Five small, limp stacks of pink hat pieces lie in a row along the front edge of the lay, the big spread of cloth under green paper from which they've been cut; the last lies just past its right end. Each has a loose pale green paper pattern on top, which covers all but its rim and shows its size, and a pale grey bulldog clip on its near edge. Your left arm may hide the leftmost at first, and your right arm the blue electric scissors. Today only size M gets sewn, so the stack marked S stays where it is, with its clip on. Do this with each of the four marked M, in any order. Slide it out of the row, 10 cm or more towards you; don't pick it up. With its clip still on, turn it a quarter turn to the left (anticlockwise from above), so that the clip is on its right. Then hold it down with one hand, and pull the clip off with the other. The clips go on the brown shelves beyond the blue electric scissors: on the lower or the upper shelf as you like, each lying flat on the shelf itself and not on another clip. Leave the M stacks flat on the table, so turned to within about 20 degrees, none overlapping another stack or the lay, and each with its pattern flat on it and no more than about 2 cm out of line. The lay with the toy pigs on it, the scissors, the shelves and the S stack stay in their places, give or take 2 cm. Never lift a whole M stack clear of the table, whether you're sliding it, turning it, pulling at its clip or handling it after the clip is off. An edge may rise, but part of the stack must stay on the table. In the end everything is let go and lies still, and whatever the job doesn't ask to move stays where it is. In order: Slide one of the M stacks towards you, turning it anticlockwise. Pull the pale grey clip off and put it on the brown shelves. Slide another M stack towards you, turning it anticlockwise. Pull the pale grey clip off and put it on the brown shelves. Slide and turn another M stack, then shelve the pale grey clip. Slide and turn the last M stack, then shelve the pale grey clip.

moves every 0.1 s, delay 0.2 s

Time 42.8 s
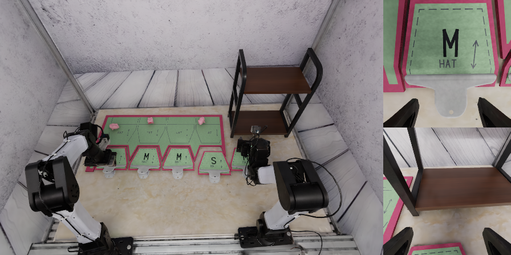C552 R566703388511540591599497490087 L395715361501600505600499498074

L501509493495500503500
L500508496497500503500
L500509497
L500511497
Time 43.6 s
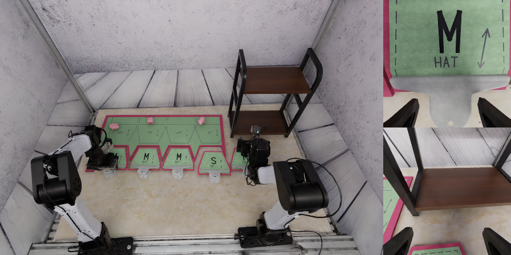C552 R566703388511540591599497490087 L395719360501600499600499497074

L501508493
L501507493
L501507492497500502500
L501506493
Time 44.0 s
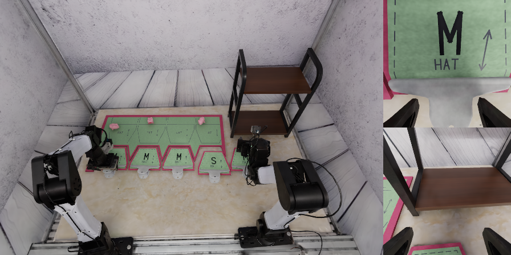C552 R566703388511540591599497490087 L395720359500600499600500497074

L500504496
L500502499
hold
hold
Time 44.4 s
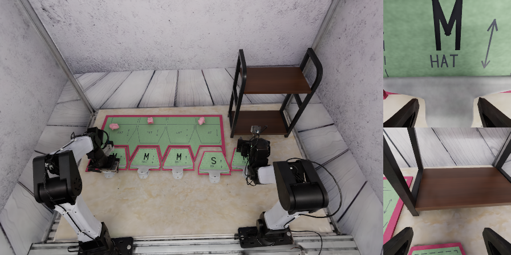C552 R566703388511540591599497490087 L396722358499600497600501497074

hold
hold
R500500500500500500485 L500499500500500499462
R500500500500500500485 L500499500501500499462
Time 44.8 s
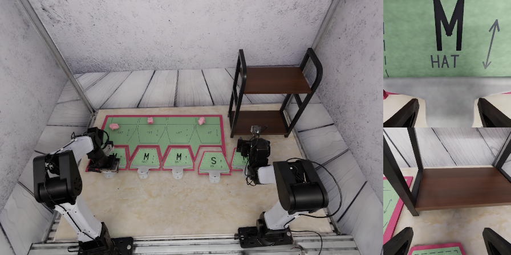C552 R566703388511540591599497490087 L396722358499600497600501497074

R500500500500500500492 L500499500501500499480
L501499500500500500486
L501499500500500500486
L500499500500500500486
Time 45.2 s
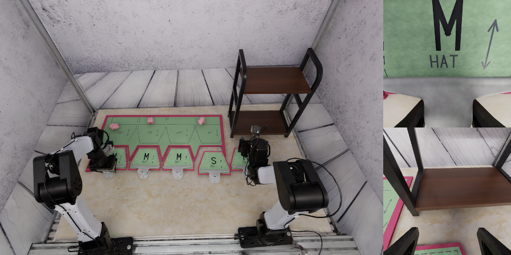C552 R566703388511540591599497490073 L396722358499600497600501497050

R486500494498495499500 L500494500499500500490
R472500488497490498500 L500489500498500500490
R472499487497490498500 L500488500
R467498486497487497500 L500489501
R465499484496486497500 L500492501
R471501486496488497500 L500493501
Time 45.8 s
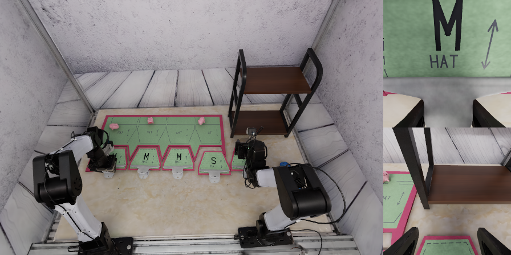C552 R559703385503542591600496498073 L396721357499600495600501497050

R468502484496487496500 L499493493
R465502483496486496500 L498494484
R470503485496488496500 L498495484
R470501485496488496500 L498495473
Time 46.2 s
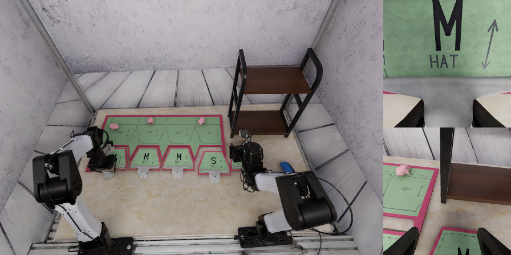C552 R549703380492545589599493512073 L396720356499600494600500497050

R470502484496488496500 L496494467
R471501485496488497500 L495495467
R470501485496488497500 L494495467
R469501484496488496500 L493497466503501501490
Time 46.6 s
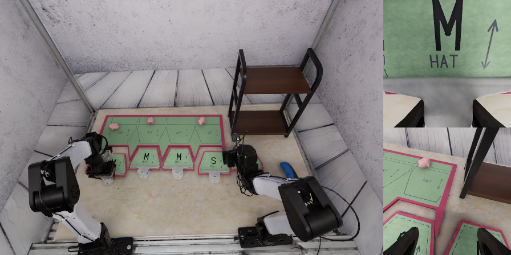C552 R539703375482548586596491525073 L397720345500600492600500498050

R470500486497488496500 L494499466
R466497485497487497500 L498498470502495501490
R464495486497486497500 L503498474503490501490
R469492490498488498500 L503499481502490501490
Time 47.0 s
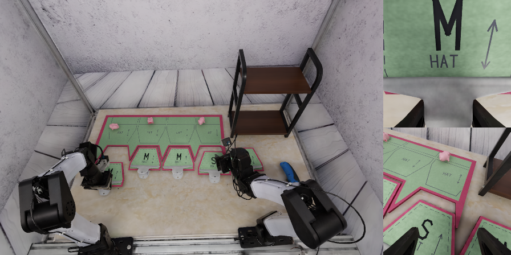C552 R531705369474554580592490537073 L396719334500600493600500499050

R467490490499488498500 L506499487502484501490
R464491488499487497500 L508499493502479501490
R469491490499488498500 L508500493501482500490
R468491490499488498500 L510500493501480500490
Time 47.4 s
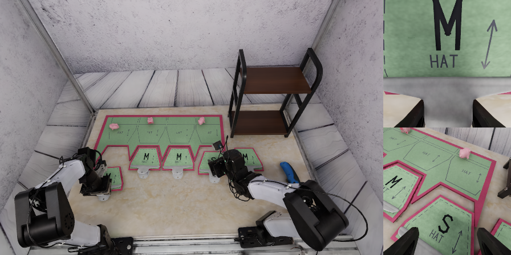C552 R520705364464558573586489550073 L398719329500600494599501513050

R466492488498487498500 L511500494501477500490
R469493489499488498500 L510500494501481500490
R467495488498487497500 L511500494501479500490
R464497487496486496500 L511500494501477500490
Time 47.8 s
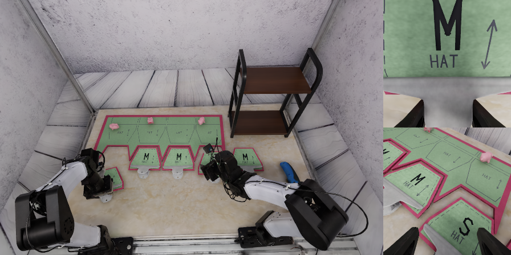C552 R511703359456560567579489561073 L401719328500600494595502530050

R469497489497488497500 L510500494501481500490
R466496487497487498500 L510500495501479499490
R465498485497486497500 L510500496501477499490
R468498487497488497500 L509500496501481499490
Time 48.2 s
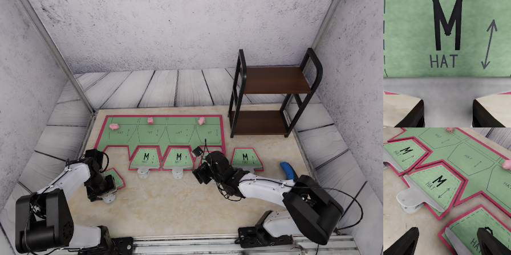C552 R503703355451563560571489570073 L404719328501600494588502547050

R465496486497487498500 L509500497501479500490
R464496485497486497500 L509500497501477500490
R468496487497488498500 L507500497501480500490
R466497485497486498500 L507500498501479499490
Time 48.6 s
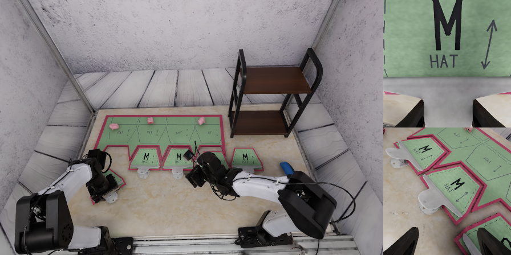C552 R493704350446567551561490578073 L407719328502600495577502563050

R464498483496485497500 L508500499501476499490
R469498486497487498500 L507500499501481500490
R465497484497486498500 L507500500501479500490
R464498482496485497500 L506500501501477500490
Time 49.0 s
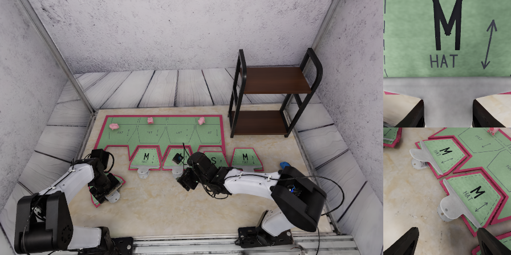C552 R483703346442570541550491586073 L409719328503600495563502577050

R468498484497487497500 L505500501501481500490
R465498482497486498500 L504500503501479500490
R465499480496485497500 L504500505501477500490
R469499484496487497500 L504500505502481500490
